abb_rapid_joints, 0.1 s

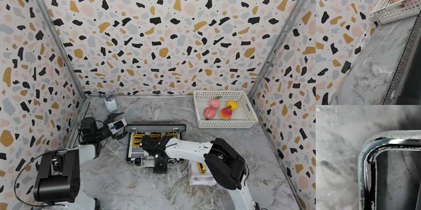R joints 57 121 86 -50 -1 -33, 226 46 16, 4 9 -100, 100 1 4, 10. L joints 6 91 37 39 53 49, 395 210 175, 66 -74 -14, -66 -47 -59, 82. Camera -126 47 873, 67 0 -74, 1 -100 0
T_ROB_R: MoveAbsJ [56.6,121.2,86.4,-49.5,-1.4,-33.4], vmax, fine, tool0;
T_ROB_R: g_MoveTo 9.7;
T_ROB_L: MoveAbsJ [5.8,91.2,36.5,39.4,53.4,48.6], vmax, fine, tool0;
T_ROB_L: g_MoveTo 81.6;

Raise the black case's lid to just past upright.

T_ROB_R: g_MoveTo 0.0;
T_ROB_L: MoveAbsJ [5.9,93.0,39.6,37.5,53.3,43.8], vmax, fine, tool0;
T_ROB_L: g_MoveTo 80.1;
